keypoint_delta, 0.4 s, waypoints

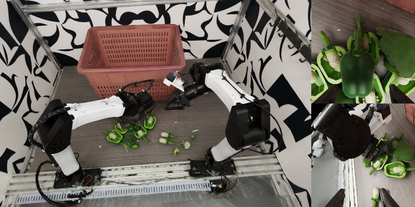R 42 609 411, -84 50 -21, 10 52 85, 51. L -130 749 414, -14 94 31, 90 -1 44, 75. Camera 841, -1 82 57, 100 2 0

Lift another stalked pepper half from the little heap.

R500500500501504504500499496 L478545534500513463510505465
